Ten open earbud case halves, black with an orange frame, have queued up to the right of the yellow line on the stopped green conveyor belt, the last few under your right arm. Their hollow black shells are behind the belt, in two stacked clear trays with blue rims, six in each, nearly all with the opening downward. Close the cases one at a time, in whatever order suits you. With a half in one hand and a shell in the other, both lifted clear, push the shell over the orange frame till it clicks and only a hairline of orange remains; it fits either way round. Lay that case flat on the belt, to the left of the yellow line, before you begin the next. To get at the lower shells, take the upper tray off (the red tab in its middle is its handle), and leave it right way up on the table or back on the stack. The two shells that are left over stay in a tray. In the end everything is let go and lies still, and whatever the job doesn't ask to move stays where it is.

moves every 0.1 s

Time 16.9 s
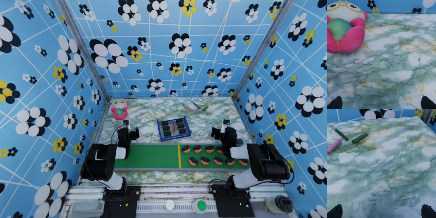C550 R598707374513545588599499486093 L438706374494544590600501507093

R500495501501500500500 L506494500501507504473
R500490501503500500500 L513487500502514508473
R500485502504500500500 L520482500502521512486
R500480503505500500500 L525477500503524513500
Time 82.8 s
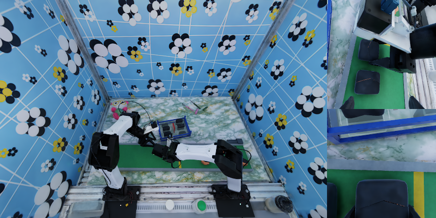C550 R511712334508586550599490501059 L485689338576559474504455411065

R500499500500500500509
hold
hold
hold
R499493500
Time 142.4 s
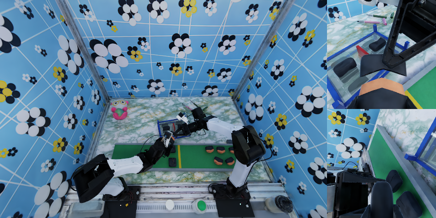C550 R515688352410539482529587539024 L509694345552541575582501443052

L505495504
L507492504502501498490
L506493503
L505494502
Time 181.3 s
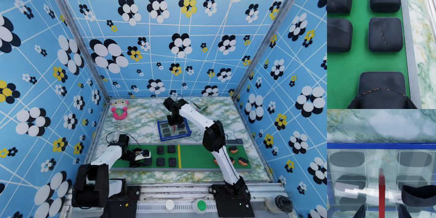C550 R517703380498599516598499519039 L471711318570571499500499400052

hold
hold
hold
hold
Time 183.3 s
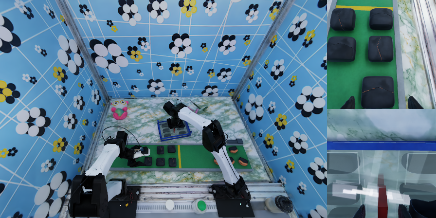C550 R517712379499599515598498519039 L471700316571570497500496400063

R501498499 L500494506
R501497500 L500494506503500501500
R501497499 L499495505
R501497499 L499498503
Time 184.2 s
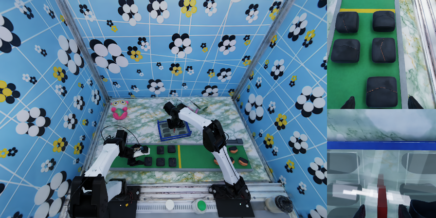C550 R517713379498599515598499519039 L471698318571571499500499400063

R500497500
R500497500
R500497500
R499497501501501501462
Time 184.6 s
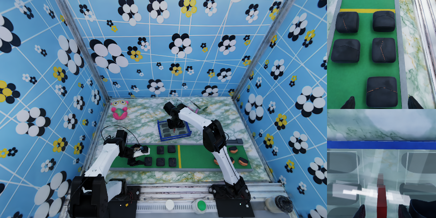C550 R517713379498599515598499519027 L471698318571571499500499400063

R499497501501501501462
R499494501501501501485
R500491501501500500494
R500485501501500500494
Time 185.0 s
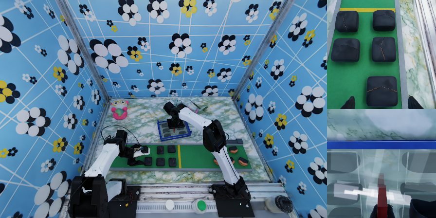C550 R517712379498599515598499518008 L471699318570571499500499400063

R500479502501499500494
R500471502
R498466504
R506469509504500502494
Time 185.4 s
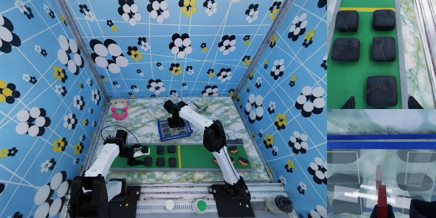C550 R518707377499599513598498518008 L471699318570571499500499400063

R518475509503500501494
R531482509
R542481512504500501494
R543479514505500503494
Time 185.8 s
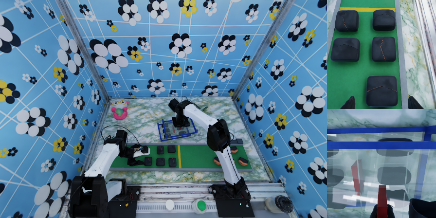C550 R528706377502600509599497517008 L471699318570571499500499400063

R539479517507499504494
R535481519508498505494
R534484518508497504494
R523486515507496503494
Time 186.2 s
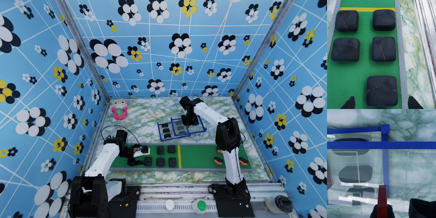C550 R543705380501600509599497514008 L471699318570571499500499400063

R525486516507497503494
R528486517507497503494
R535486516507497503494
R527485514507497503494
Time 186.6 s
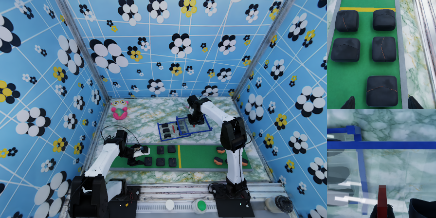C550 R554705382501600509599498514008 L471699318570571499500499400063

R530485516507498503494
R530485516507497503494
R535486516507497503494
R523487513506496502494
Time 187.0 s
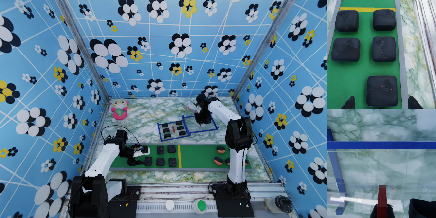C550 R565705384500600510599499513008 L471699318570571499500499400063

R527490515507497501494
R529494515507497501494
R528495514506497502494
R528504515506497502494
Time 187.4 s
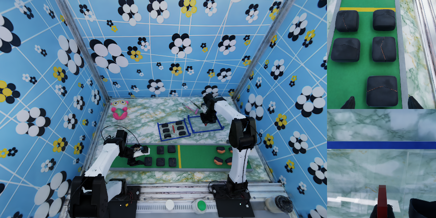C550 R574706385499600509599499513008 L471699318570571499500499400063

R526509516507497501494
R518511515507497501494
R508512513506496501494
R502512515507497501494
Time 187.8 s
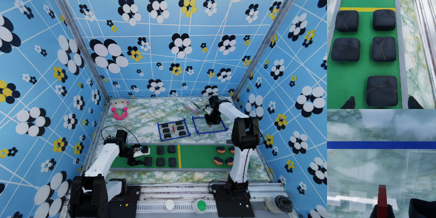C550 R583712385500599510599499512008 L471699318570571499500499400063

R499514515507497502494
R498514514506498502494
R498511514505498501494
R497510514505498501494
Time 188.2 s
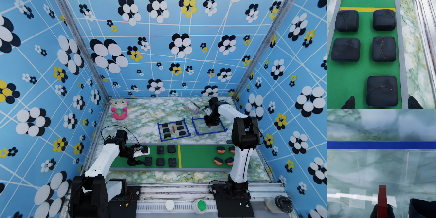C550 R583715386499599512599499513008 L471699318570571499500499400063

R498512513504498501494
R499514510503498501494
R498515509502498501494
R498517510
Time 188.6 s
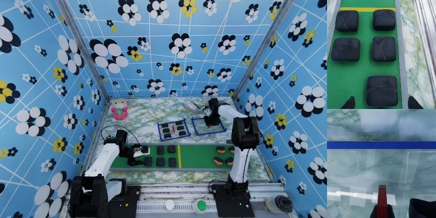C550 R583717386499599514599499513008 L471699318570571499500499400063

R498514510
R498512510
R498509509
R498508509
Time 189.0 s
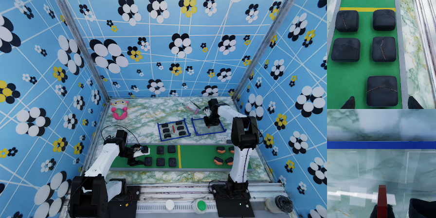C550 R583718387499599514599499513008 L471699318570571499500499400063

R498508509
R498508508
R498506507
R498503506
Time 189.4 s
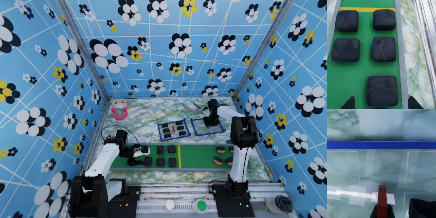C550 R582720388498599514599500514008 L471699318570571499500499400063

R499499505
R500499504
R500499502
R499498502
R499498502
R500498502
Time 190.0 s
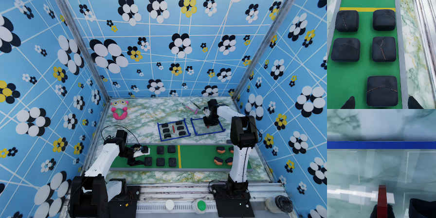C550 R582721388498599515599500515008 L471699318570571499500499400063

R500498501
hold
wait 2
R500499500500500500532
R501499500500500500532
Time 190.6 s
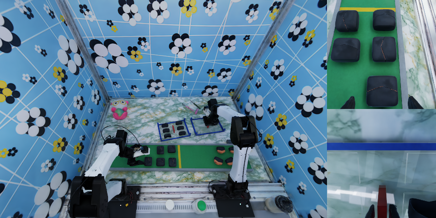C550 R582720390498599516599500515028 L471699318570571499500499400063

R501500498500500500521
R501504493
R500505492
R500505492
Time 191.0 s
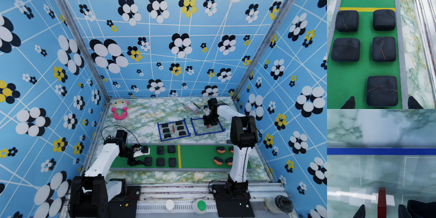C550 R582719390498599517599500515038 L471699318570571499500499400063

R501498493
R501490496
R500470498
R500451499
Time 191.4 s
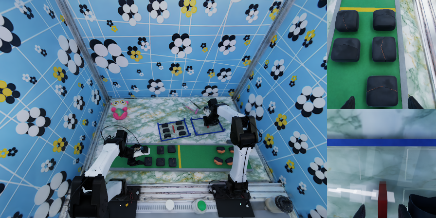C550 R582718388498599514599500515038 L471699318570571499500499400063

R501443494502501500500
R503445484503502500500
R505461468502503499528
R507476457501504499528
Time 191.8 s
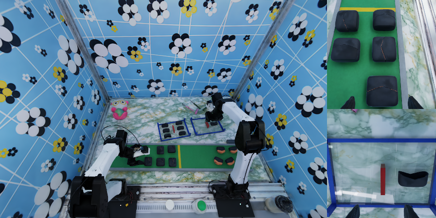C550 R582701385497598520599500515059 L471699318570571499500499400063

R509490452501505499515
R509495455504505499500
R509496469506505499500
R510498473509506499500
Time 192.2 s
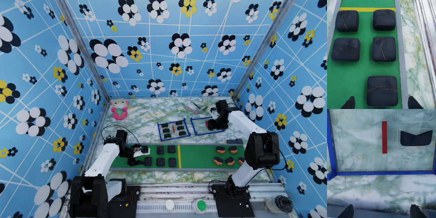C550 R584699368497598521599500512066 L471699318570571499500499400063

R510500473511506499500
R511503468510506499500
R511502468512506500500
R511503471513507500500
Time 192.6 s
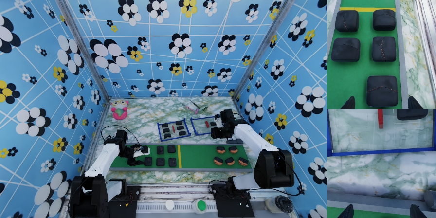C550 R586701354497595530600500509066 L471699318570571499500499400063

R510505471513507500500
R508503482510506500500
R508503487509505499500
R508504490509505499500
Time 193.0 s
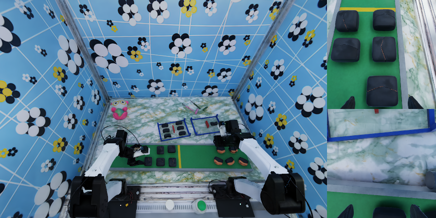C550 R588702345498592539600500505066 L471699318570571499500499400063

R507507487507505499500
R507504490507505499500
R506502495506504499500
R506503497505504499500
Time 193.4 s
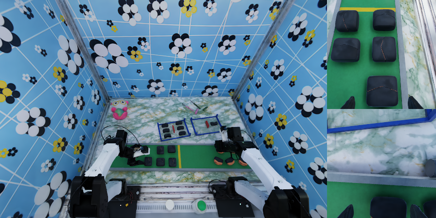C550 R589704339498590544600500504066 L471699318570571499500499400063

R506503497504504499500
R506503497504504499500
R506502497504504499500
R506502497504504499500
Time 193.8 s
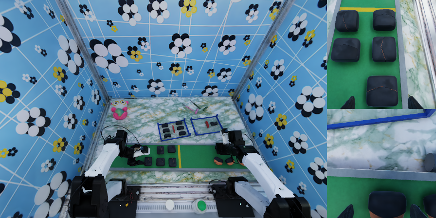C550 R589705336498588547600500503066 L471699318570571499500499400063

R505502500503504499500
R505501502502503499500
R504500504502503499500
R504500505502503499500
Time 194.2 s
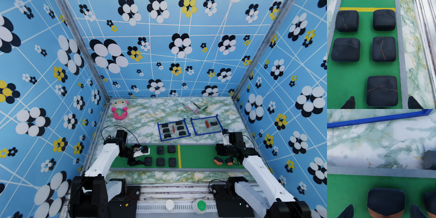C550 R590705336499588548600500502066 L471699318570571499500499400063

R504500505501503499500
R504500505501503499500
R503501504
R502500503
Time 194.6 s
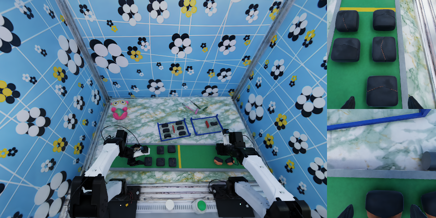C550 R590705336500587549600500500066 L471699318570571499500499400063

R502500502
hold
hold
hold
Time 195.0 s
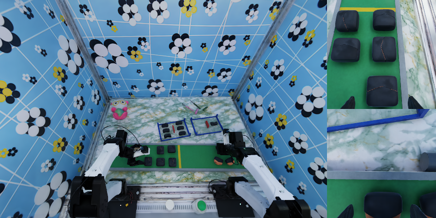C550 R591705337501587549600499499066 L471699318570571499500499400063

hold
R500505501
R501510502500501501500
R501514501
R500514501
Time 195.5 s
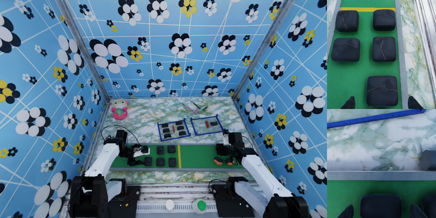C550 R591709337501588548600499498066 L471699318570571499500499400063

R499510502
R498508503
R498508502
R498508502
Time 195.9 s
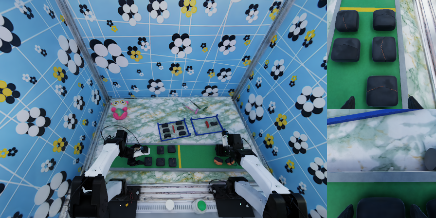C550 R591712337502588548600499498066 L471699318570571499500499400063

R498506501
R498504502
R498503501
R498502501
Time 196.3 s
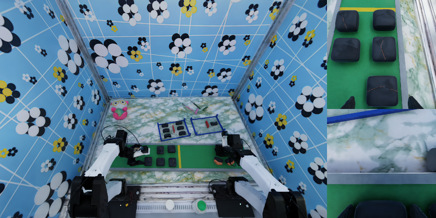C550 R591713337502587549600499498066 L471699318570571499500499400063

R498502500
R498501500
R498501499
R498502499
R498501499
